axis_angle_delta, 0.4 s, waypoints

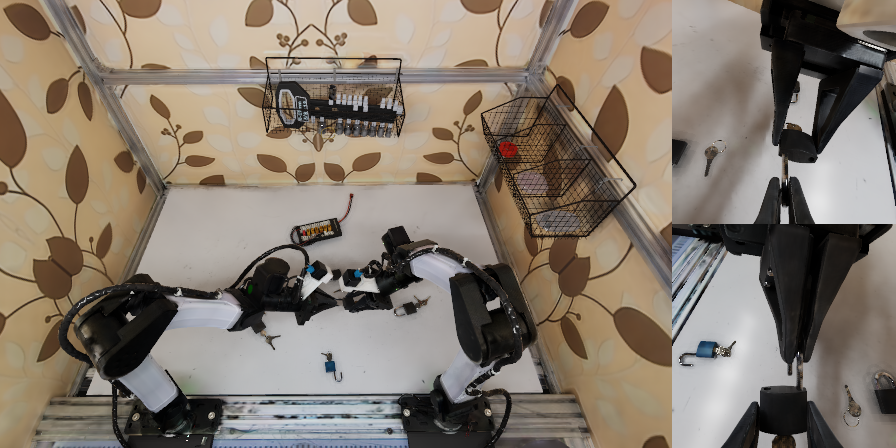R 236 -99 96, -15 75 -64, 98 19 0, 31. L 234 -46 101, 15 -88 -46, -93 -29 24, 3. Camera -156 -61 892, 63 0 -78, -1 -100 -1

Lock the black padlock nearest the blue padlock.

right gripper: 0.0
left position: -0.8 0.1 0.5; rotation: -0.15 0.87 0.47 43.4; gripper: 0.0
